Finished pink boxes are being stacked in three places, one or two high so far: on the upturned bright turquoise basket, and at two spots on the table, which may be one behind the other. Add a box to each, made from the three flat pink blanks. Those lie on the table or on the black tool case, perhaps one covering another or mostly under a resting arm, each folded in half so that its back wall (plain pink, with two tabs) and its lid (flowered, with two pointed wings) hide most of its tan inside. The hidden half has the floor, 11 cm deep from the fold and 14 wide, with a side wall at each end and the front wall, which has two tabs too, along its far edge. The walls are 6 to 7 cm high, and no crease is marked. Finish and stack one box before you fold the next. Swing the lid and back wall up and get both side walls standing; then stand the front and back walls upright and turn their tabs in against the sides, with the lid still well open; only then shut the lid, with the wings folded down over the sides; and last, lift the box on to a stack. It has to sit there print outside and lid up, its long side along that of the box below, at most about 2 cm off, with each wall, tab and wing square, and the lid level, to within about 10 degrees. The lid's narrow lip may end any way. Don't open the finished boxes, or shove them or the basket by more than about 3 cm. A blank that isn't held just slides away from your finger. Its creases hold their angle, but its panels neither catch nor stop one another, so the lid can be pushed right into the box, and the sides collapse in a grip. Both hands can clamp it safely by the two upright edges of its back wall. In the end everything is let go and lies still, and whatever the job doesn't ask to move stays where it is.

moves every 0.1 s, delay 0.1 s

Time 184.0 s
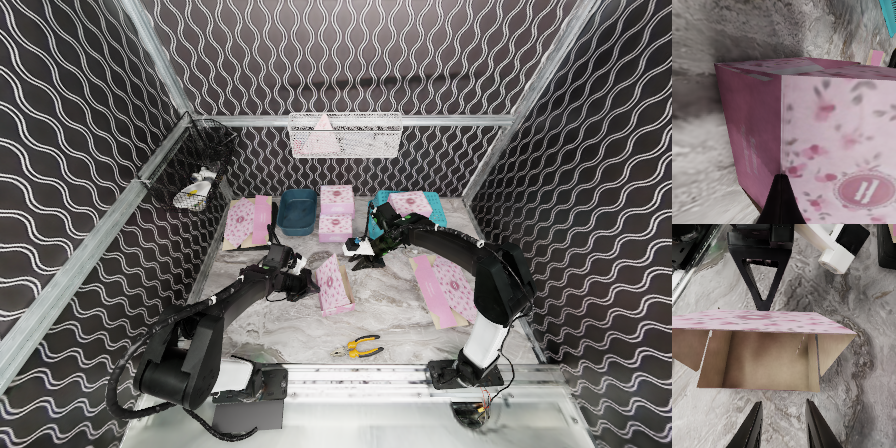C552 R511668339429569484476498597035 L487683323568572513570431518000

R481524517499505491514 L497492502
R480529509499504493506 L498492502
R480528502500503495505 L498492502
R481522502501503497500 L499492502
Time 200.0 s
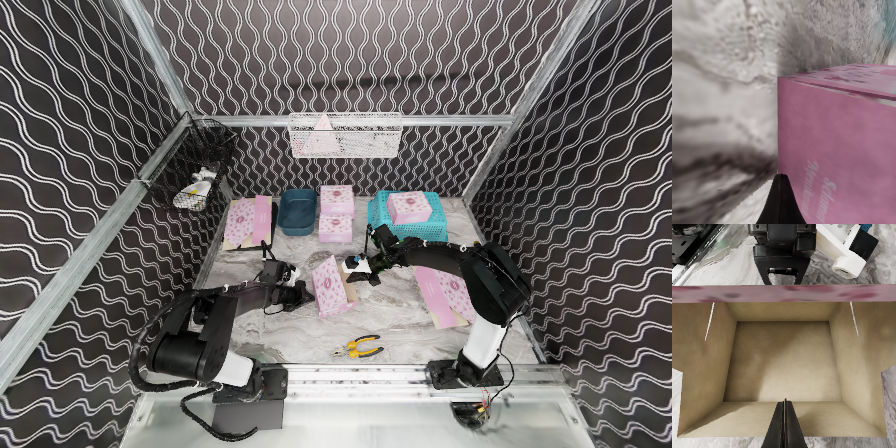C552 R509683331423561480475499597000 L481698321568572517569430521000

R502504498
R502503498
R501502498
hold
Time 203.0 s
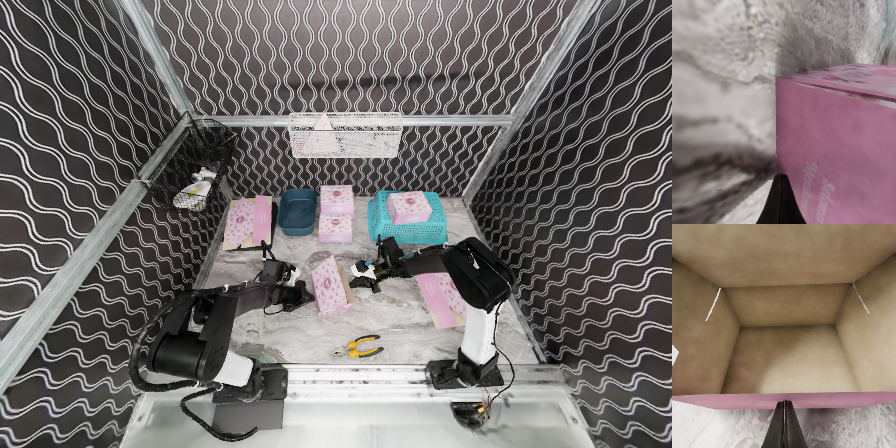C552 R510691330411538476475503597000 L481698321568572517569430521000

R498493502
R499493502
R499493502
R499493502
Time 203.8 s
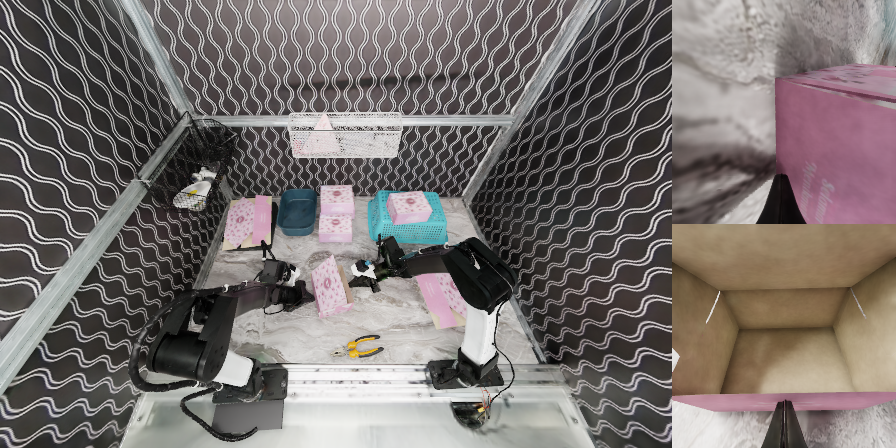C552 R510690330410538477475501597000 L481698321568572517569430521000

hold
hold
hold
R498500500
R496499500
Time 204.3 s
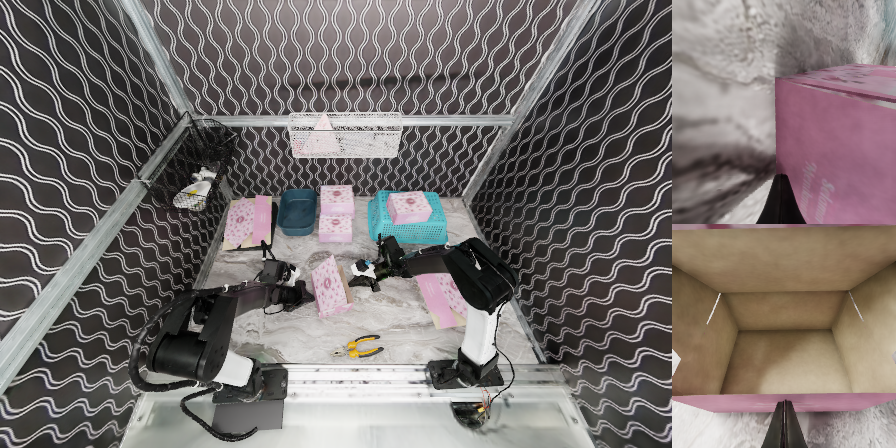C552 R510689330410537477475501597000 L481698321568572517569430521000

R495500499
R495500499
R497500500
hold
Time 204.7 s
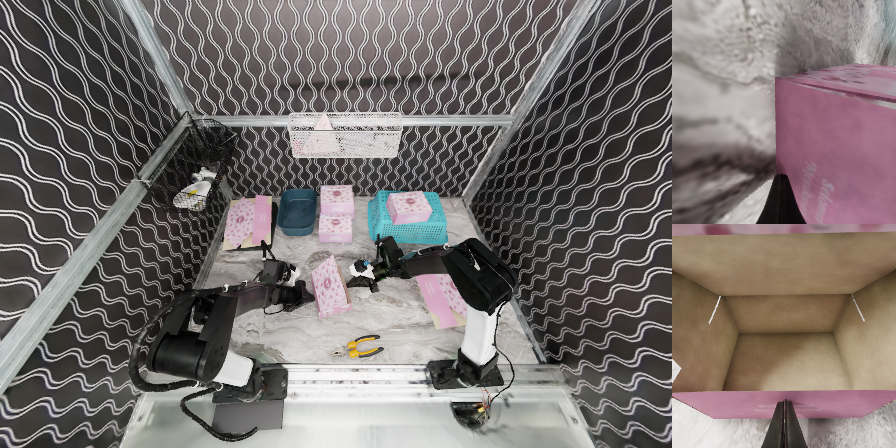C552 R509689329410537476475501597000 L481698321568572517569430521000

R509498500500500497500
R519495499501500494500
R520481499502500491500
R518468501504500489500
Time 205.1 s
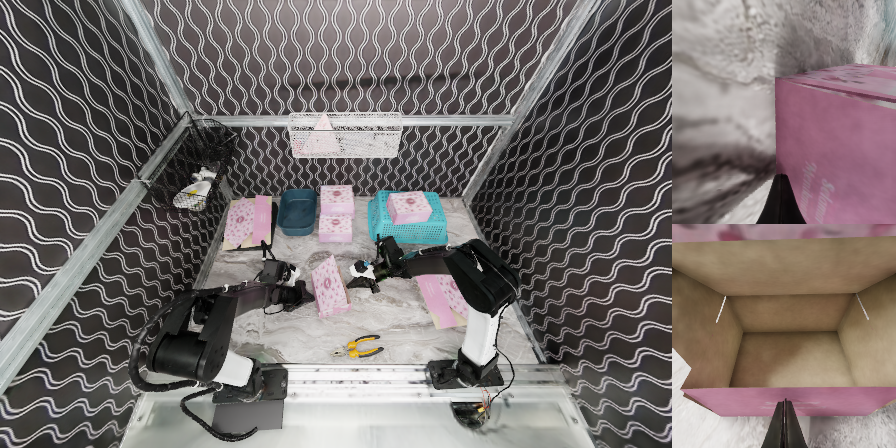C552 R510688328411540476474502597000 L481698321568572517569430521000

R513468502503500490500
R506466501502499490500
R503470498500500489500
R500473498499500488500
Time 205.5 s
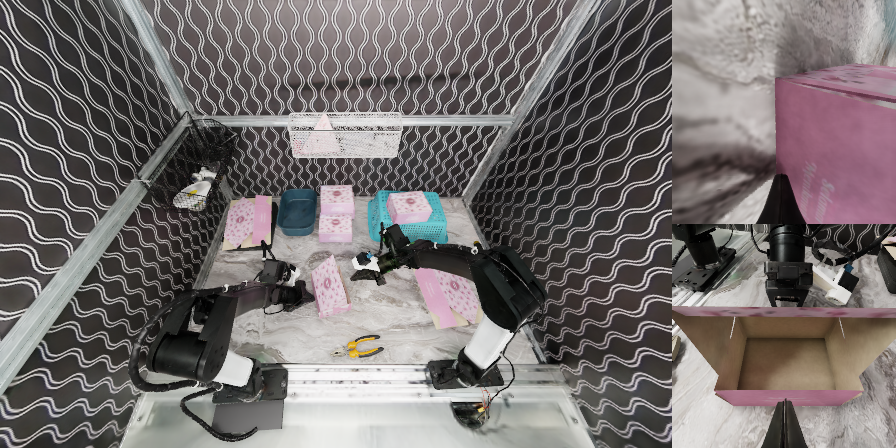C552 R512675330414547479475498597000 L481698321568572517569430521000

R494469496500500488500
R489466495500500487500
R491474495500500489500
R484483494500501487500
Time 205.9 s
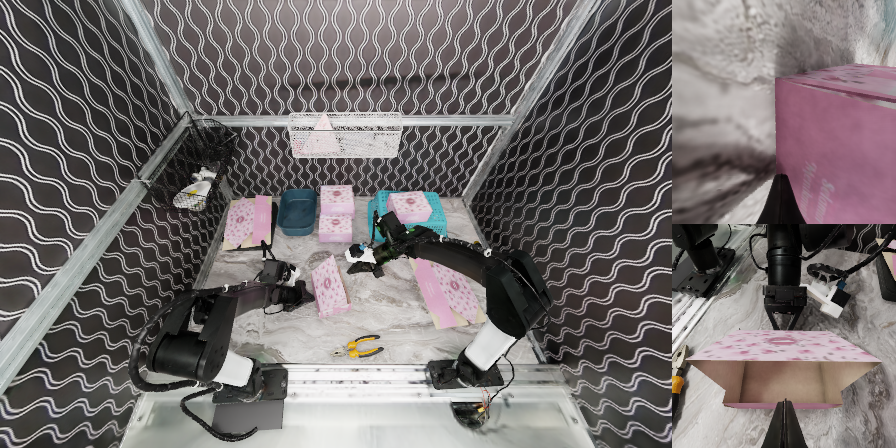C552 R508664330419555480474497596000 L481698321568572517569430521000

R476493493499502485500
R472497494499502486500
R473508498498503489500
R479521501496504490500
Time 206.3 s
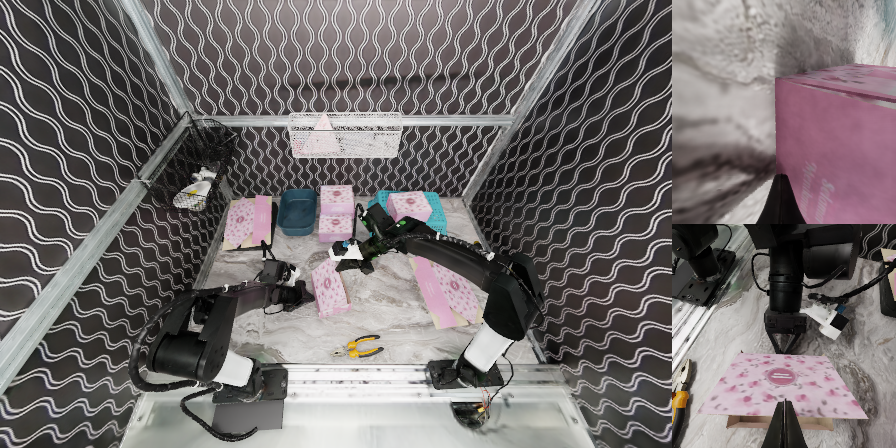C552 R499656327424562481471495596000 L481698321568572517569430521000

R490528503495504493500
R496526504497503497500
R503522507497502503500 L495492494
R508523508496501506500 L489484487
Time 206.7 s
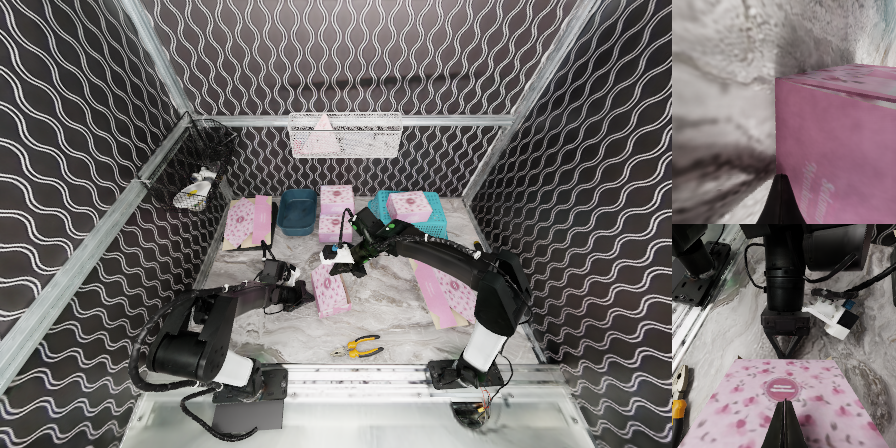C552 R496662326427566480473499596000 L481698321568572517569430521000

R510520509496501509500 L491469487
R509515510496500513500 L494458488
R506510507497499513500 L499461489
R503508505498498514500 L505469496497501500500
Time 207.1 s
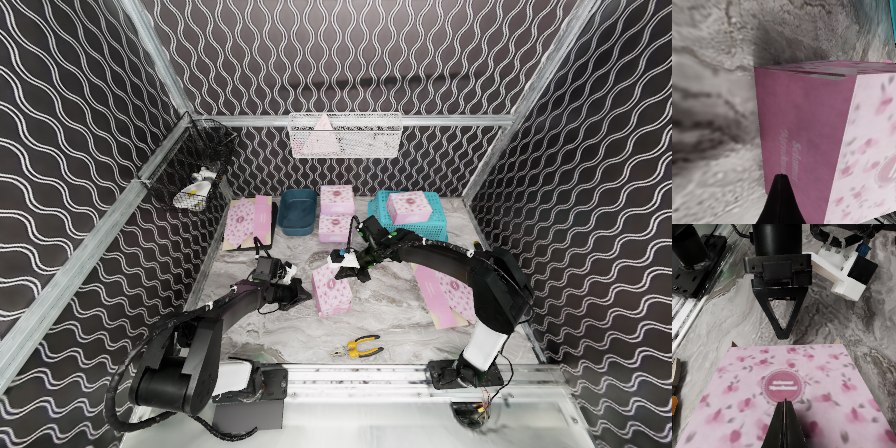C552 R500670328424562479476503597000 L480688321568571520568429518000

R501507505499498514500 L508479499495501500500
R501508504499498513500 L509485502495500501500
R501509504498498512500 L512492504495500501500
R499509503498498511500 L511500503495499501500
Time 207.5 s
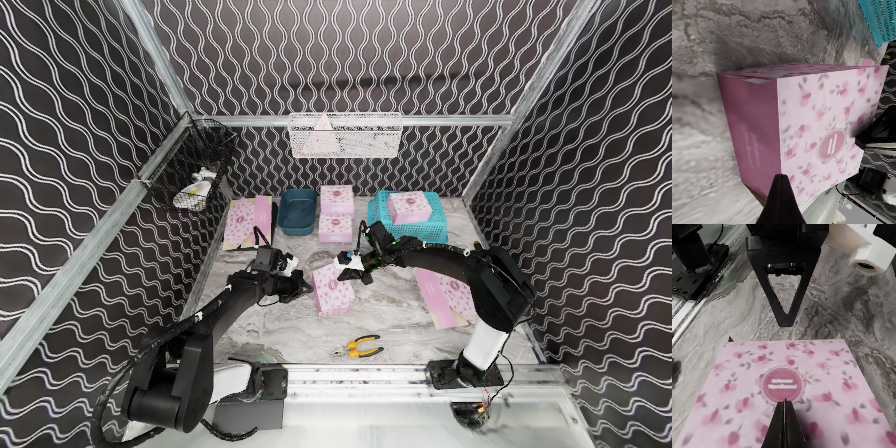C552 R502674328418554479475501597000 L482680323569570519568428516000

R500511503497498509500 L509505503495498501500
R500512502496499507500 L506505504497497502500
R501514501496499505500 L502502505499497502500
R502515500496499504500 L500500504501497502500
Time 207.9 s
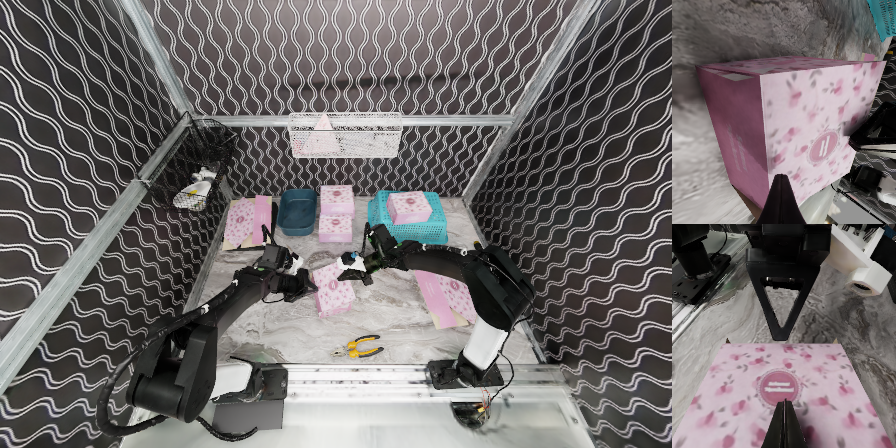C552 R502675329415547479475498597000 L486681322569570515568429519000

R502516500496499504500 L498500503501497502500
R503518500495499503500 L498501501501497502500
R503517499495500503500 L498501499500498502500
R502514499496500502500 L498501499
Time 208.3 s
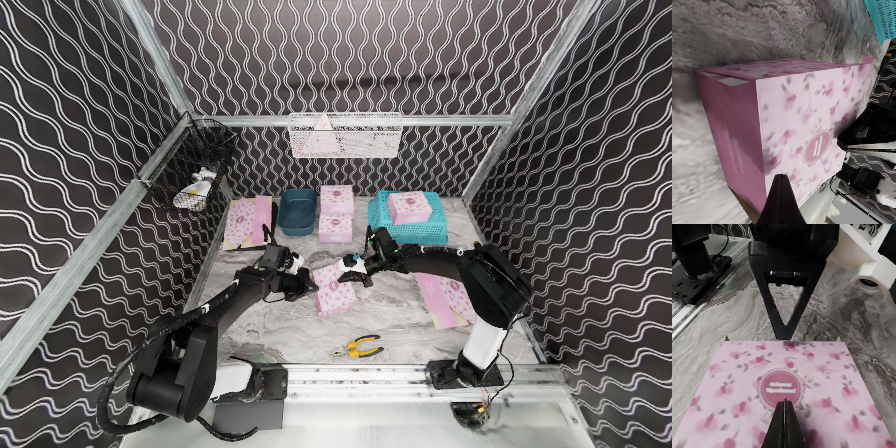C552 R502677328413545478475498597000 L486680323569570516568429519000

R502510500496499502500 L498502499
R501508501497499501500 L498502499
R502508501496499501500 L498502499
R502508501497499500500 L498502499
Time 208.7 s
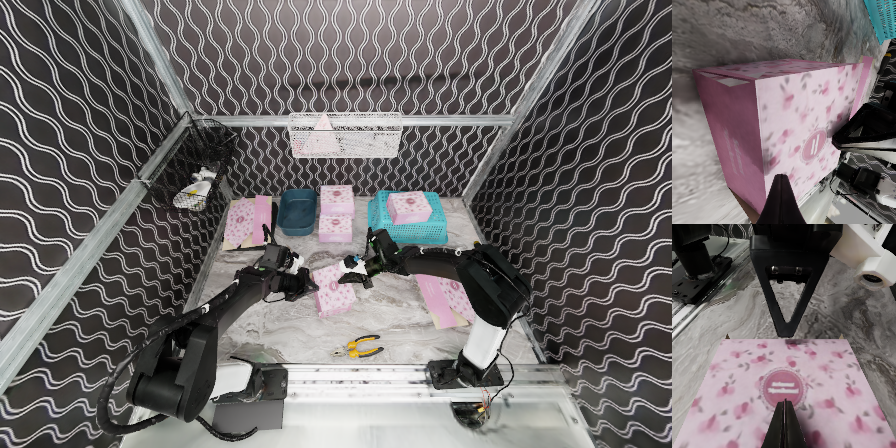C552 R502678328413543478475498597000 L486680323569570516568429520000

R502507501497500500500 L498501499
R501504501 L498501498
R500501500 L498500498
L499501498
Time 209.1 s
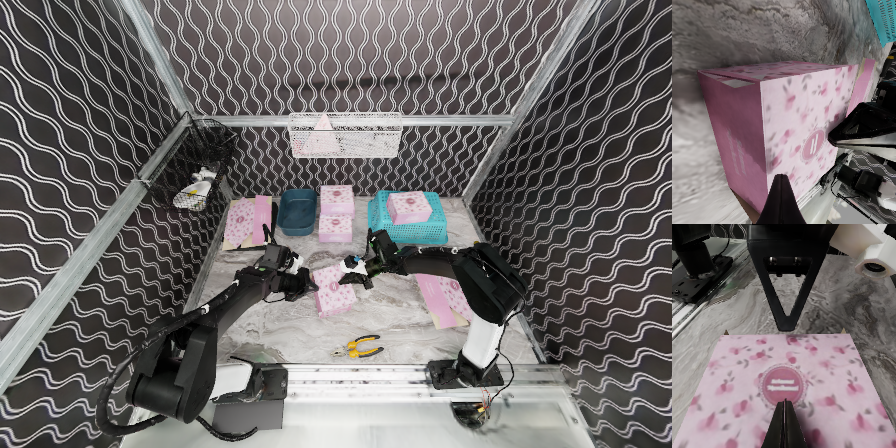C552 R503680328413543477475501597000 L486680323568571517568430520000

L499502498
L500502498
hold
hold
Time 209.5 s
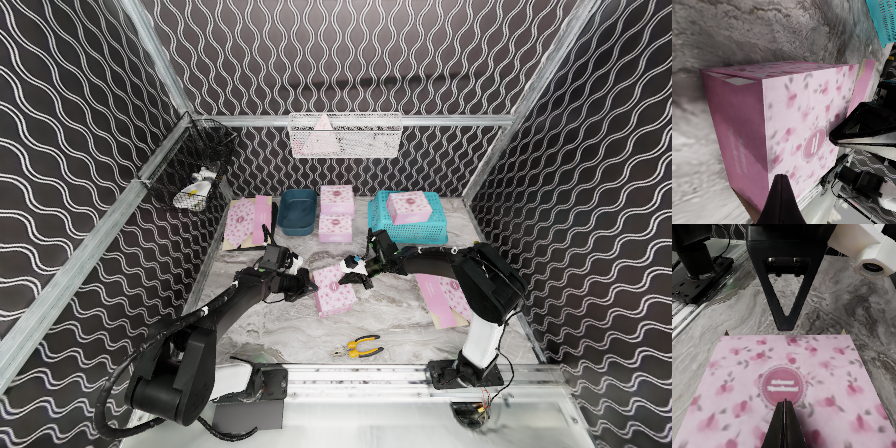C552 R502680328412542477474501597000 L486681323568571517569430520000

hold
L503502502
L506503504
L505505504
L503508504
R499500501499500503500 L501509504
R498500502498500506500 L500510503
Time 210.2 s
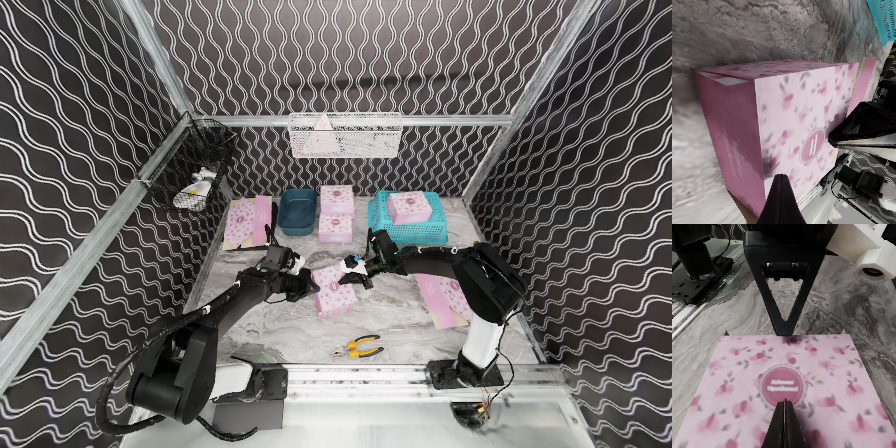C552 R502680328412542477475501597000 L487681323568571517568430520000

R499503501498500505500 L500509502
R501504499499499504500 L500507501
L499505501
R500498499 L498504501
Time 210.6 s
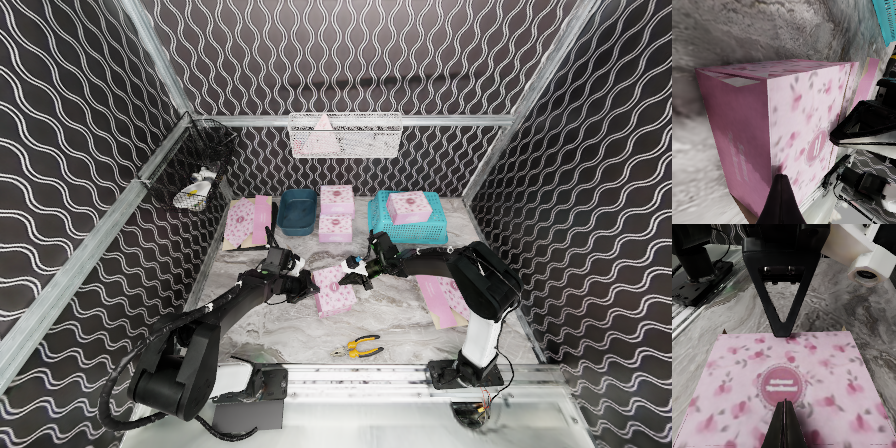C552 R503682328411539476475502597000 L487683323568571517568430520000

L496502500
L494502500
L493502499
L491501498
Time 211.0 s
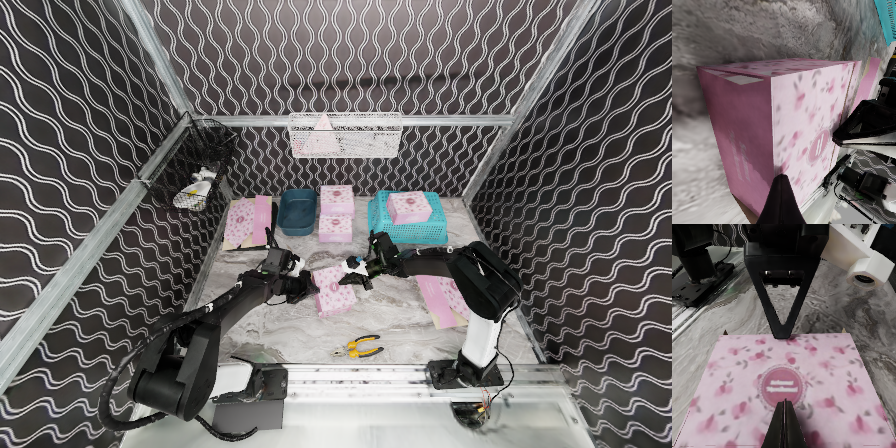C552 R503682328411538476474501597000 L487684322568571517568430520000

L490501497
L490501497
L493501497
L496500498
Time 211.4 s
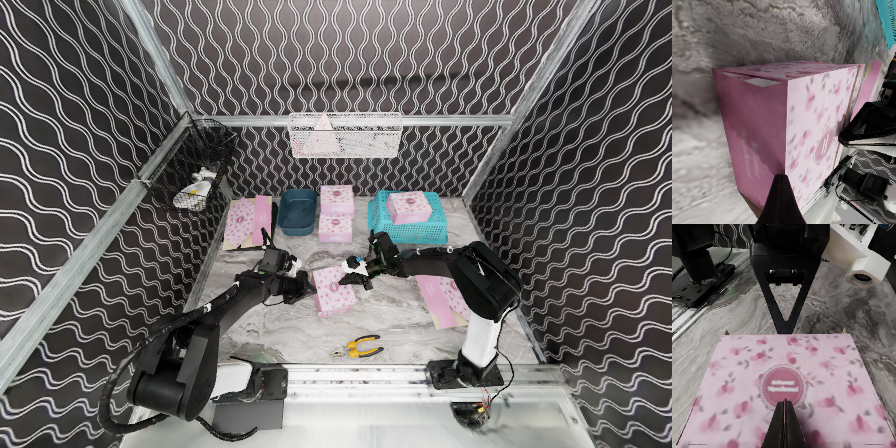C552 R503681328410537476474501597000 L484684322567572517569431521000

L498499498
L499499499
L499499499
L499498499
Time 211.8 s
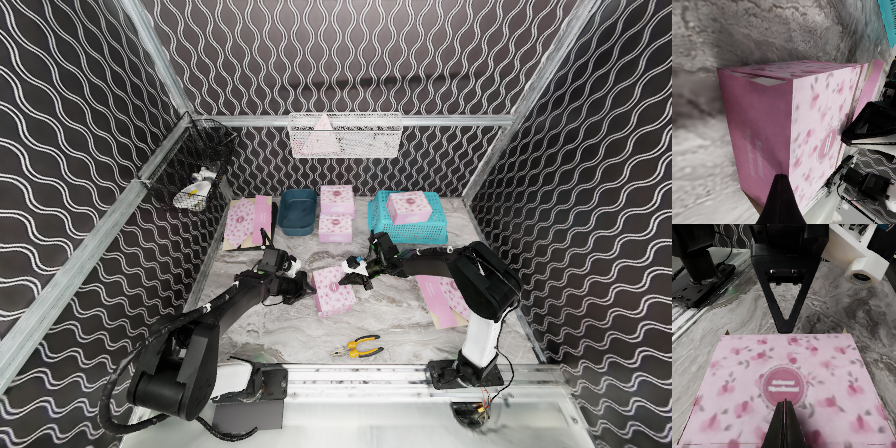C552 R503681328410537475474501597000 L483684322567572517569431521000

L499498499
hold
hold
hold
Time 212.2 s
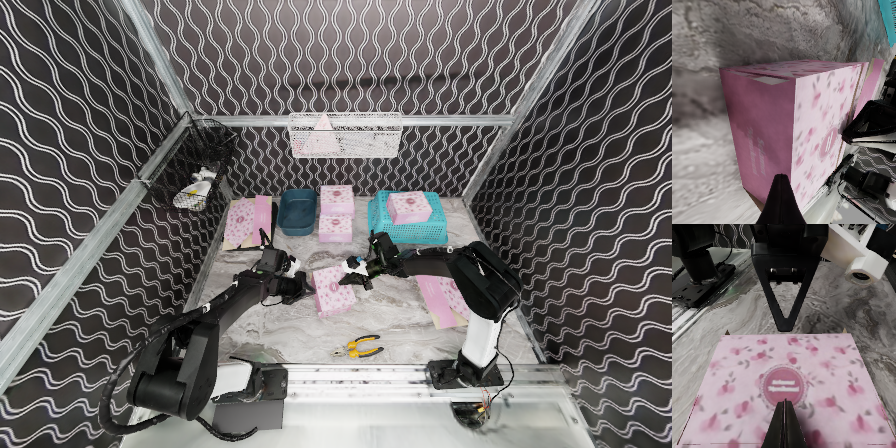C552 R503681328410537475474501597000 L483684322567572516569431521000

hold
hold
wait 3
L500494499
L500488497
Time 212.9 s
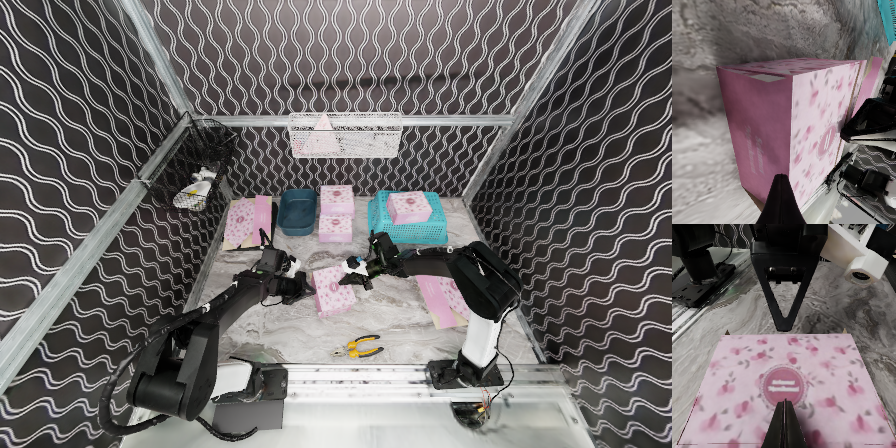C552 R503681328410537475474501597000 L483684322568572516569430520000

L499487503500492500514
L498489510500484499507
L497495509500477499507
L495503506499473500500
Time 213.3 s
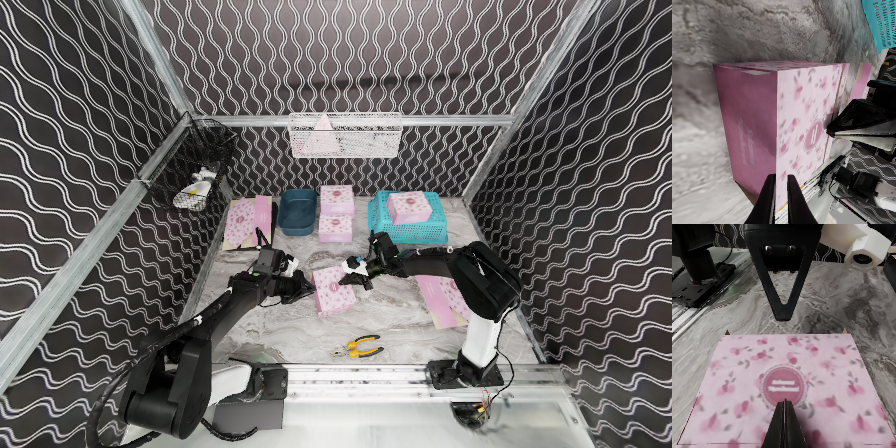C552 R503681328410537475474501597000 L483679322567570524565429526007

L495506502498471500506
L494505506499469500500
L493503508500468499507
L492503508501467499505
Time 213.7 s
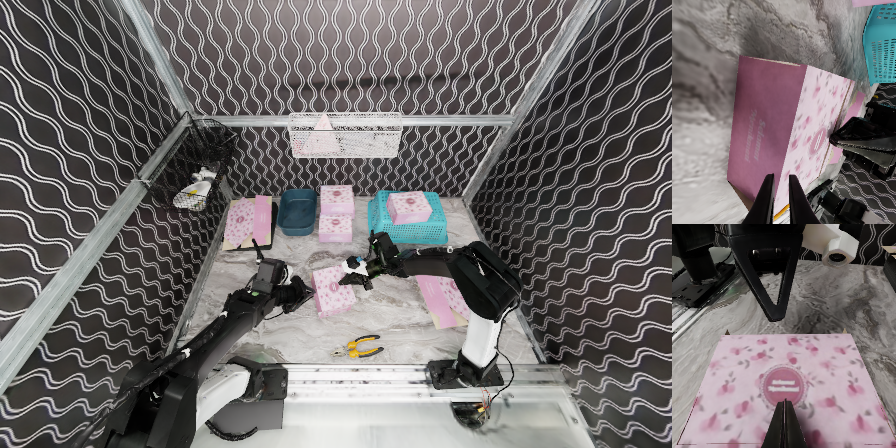C552 R503681328410537475474501597000 L482681319561571535558429540014

L491503508501466499507
L490502509501466499505
L489502509501465499507
L487502509501464499505
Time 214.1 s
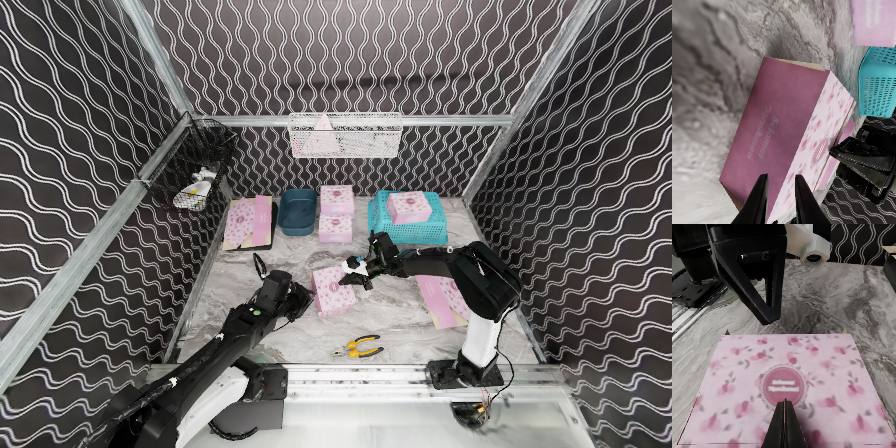C552 R503681328410537475474501597000 L482682318552570549546429554022

L487502507501464499507
L486501507502464499505
L492502509502471499523
L497503510502479500521
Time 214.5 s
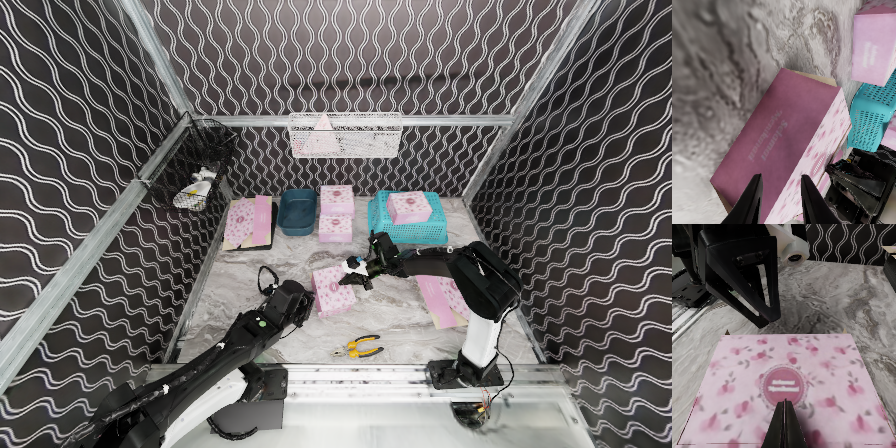C552 R503681328410537475474501597000 L483683317538571559531430564035

L501504511502485500511
L504501511503489500500
L505495511505492499500
L503495510505493499500
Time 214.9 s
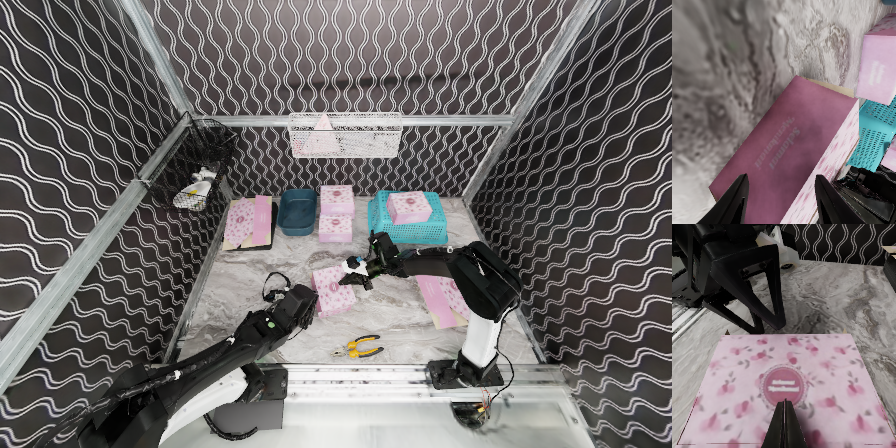C552 R503681328410537475474501597000 L483686317531573561525432569050

L501497510505494499500
L500500508505495499500
L500504506504495500500
L499505504503495500500
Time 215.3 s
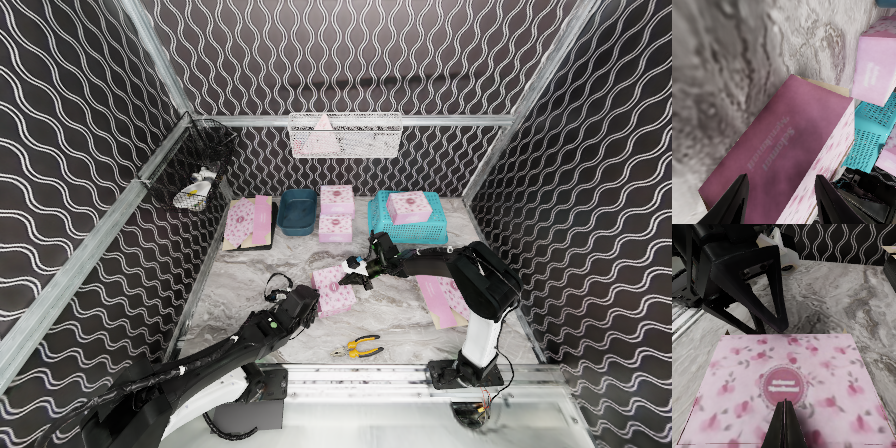C552 R503681328410537475474501597000 L484686318531571563523430568050

L498504504502496501500
L497501504503496501500
L497501504503496501500
L497501504502496501500
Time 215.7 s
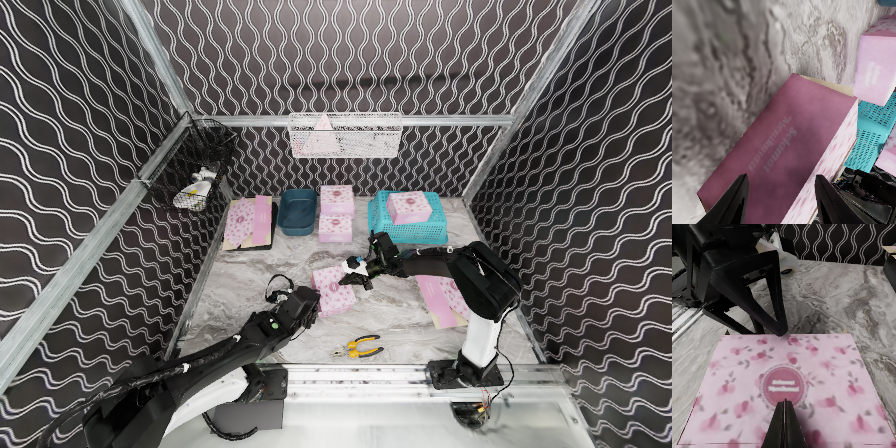C552 R503681328410537475474501597000 L485687318531571564522430567050

L497501504502496501500
L497501503502497501500
L498501502
hold
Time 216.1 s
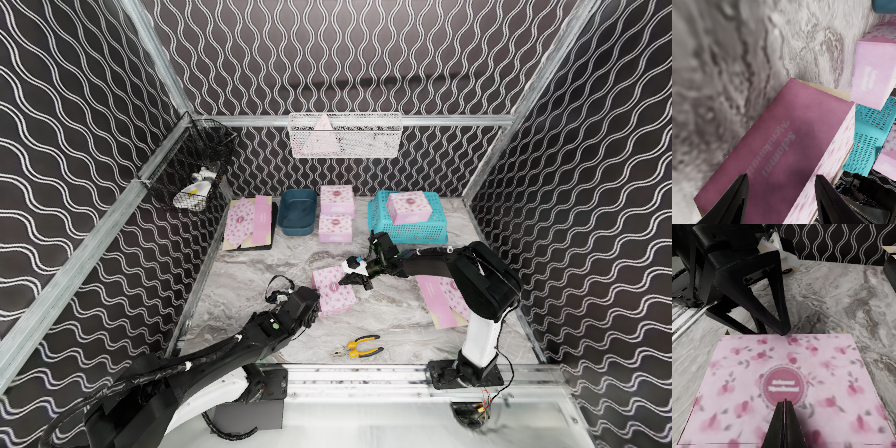C552 R503681328410537475474501597000 L484687319529570566521429567050

hold
hold
hold
hold
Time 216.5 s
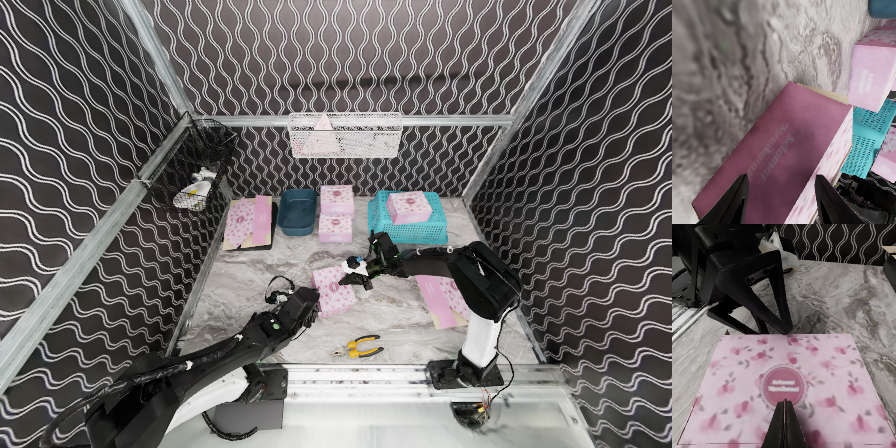C552 R503681328410537475474501597000 L484687320528569567520428566050

L502503500
L503504501
L502507500
L500507500
L499506499
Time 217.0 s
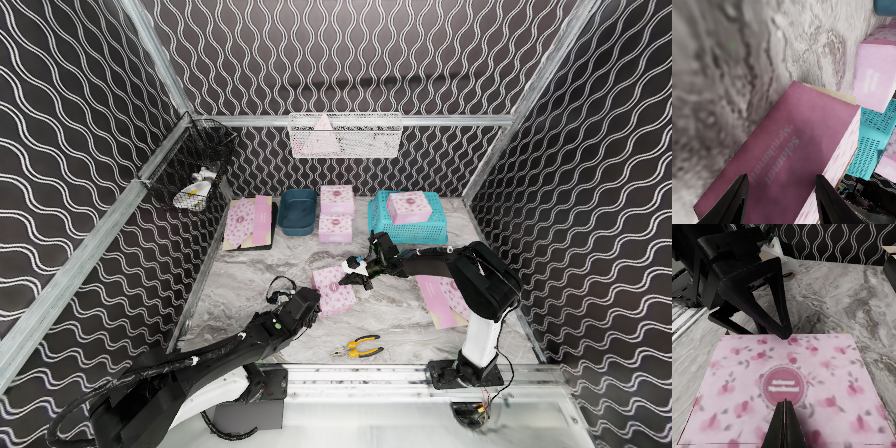C552 R503681328410537475474501597000 L484689320528570566521428567050

L498505499
L498505498
L498505498
L497505498
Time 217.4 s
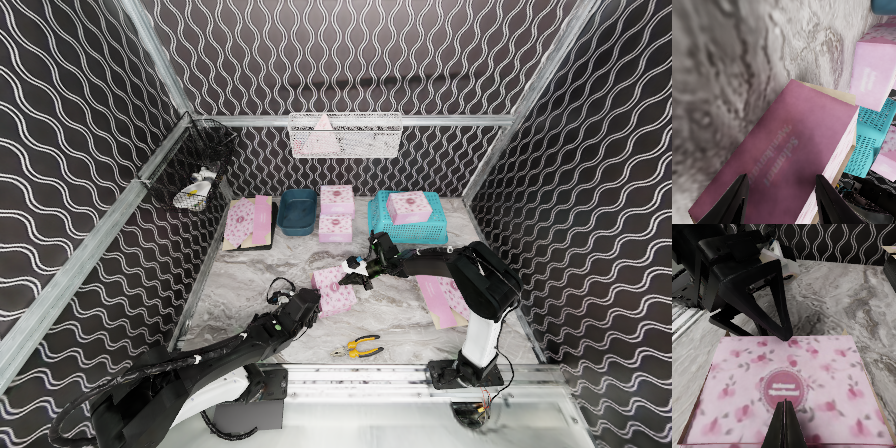C552 R503681328410537475474501597000 L485689320529568567520427565050

L497504498
L497504497
L497504497
L497504497
L497504497
L498504497
L498504497
L498504497
L498504497
L498504497
L498504497
L498504497
L499503498
L498503498
L499503498
L499503498
L499503498
L498503499
L498504498
L499505498
L499506498
L498505498
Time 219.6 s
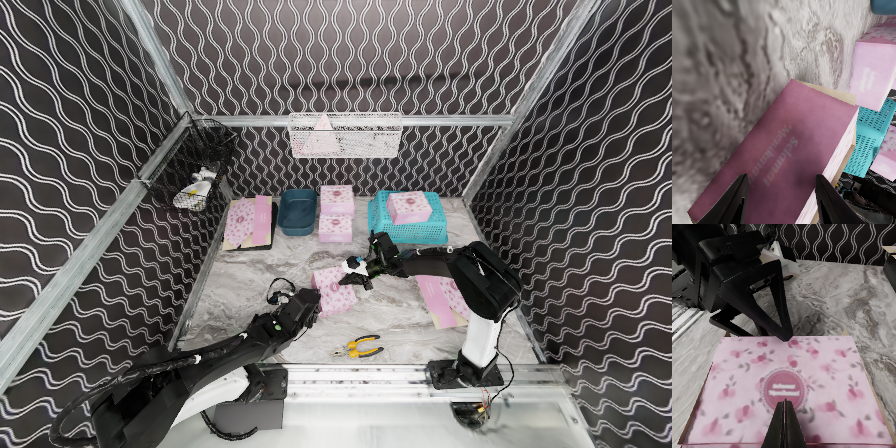C552 R503681328410537475474501597000 L485689320529568568519427565051

L498505498
L499505498
L499505498
L498505498
L498504498
L499504498
L497504497
L495504496
L493504496
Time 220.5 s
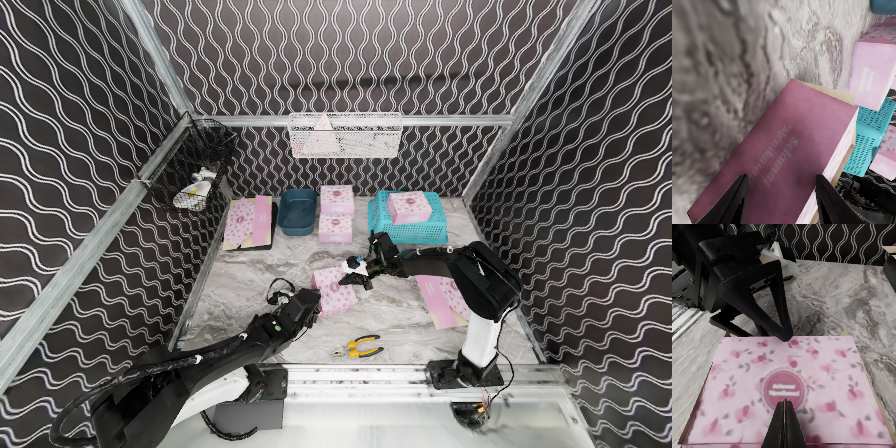C552 R503681328410537475474501597000 L485689320530567568519426565051

L491504496
L492504496
L494504497498500502500
L495505497498500502500
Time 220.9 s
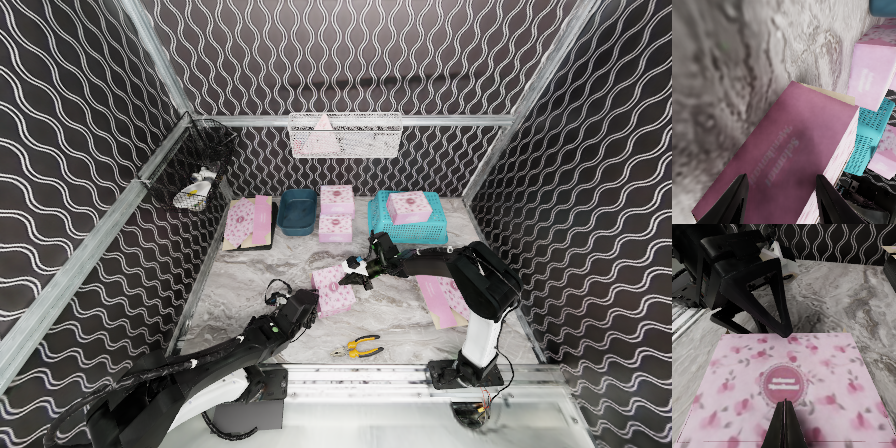C552 R503681328410537475474501597000 L484689320530567568518426565051

L496504497498500502500
L495505497498500502500
L495505497498500502500
L496505497498500502500
L496505498498500502500
L496505498498500502500
L494505496498500502500
L492505495498500502500
L489505495498500503500
L489505495497500503500
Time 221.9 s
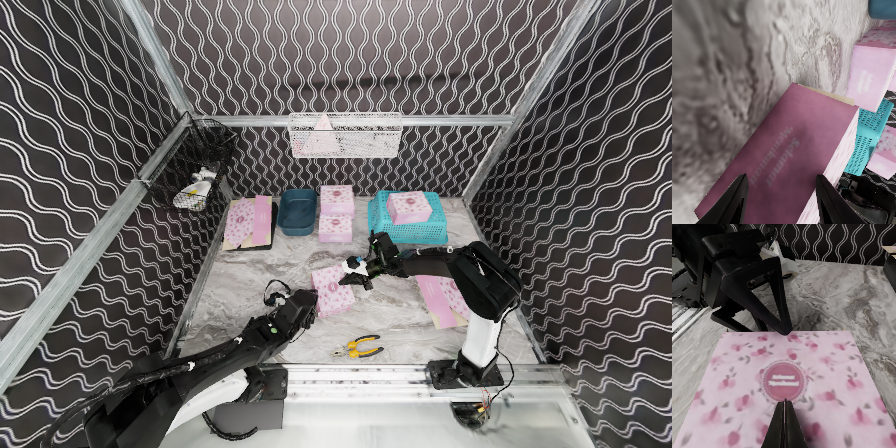C552 R503681328410537475474501597000 L483689319530566568518426564051

L489505495497501503500
L490505496497500503500
L492505496498500503500
L494504497498500503500
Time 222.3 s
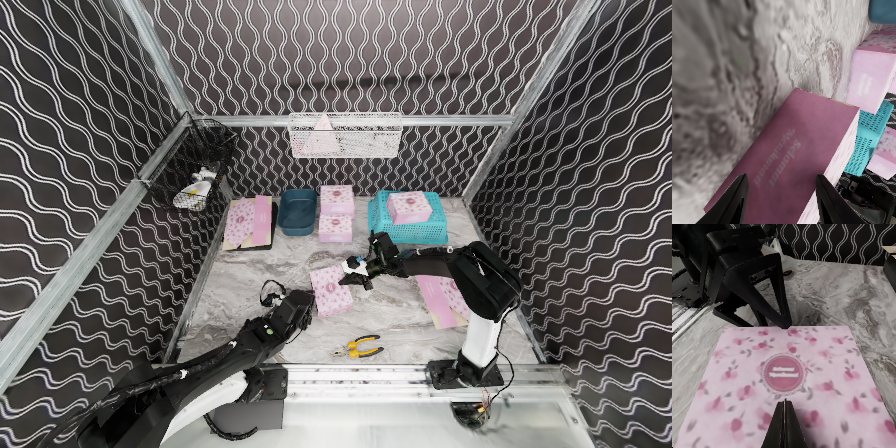C552 R503681328410537475474501597000 L481689319530567568518426565051

L496503498
L496503499
L496503499
L496503499
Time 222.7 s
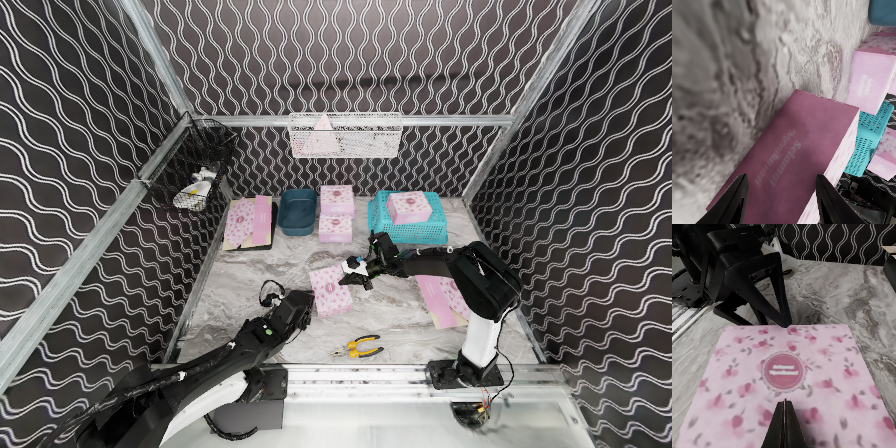C552 R503681328410537475474501597000 L480689319530567568518426565051

L497503499
L496503498
L496503498
L495503498
L494503498
L494504498
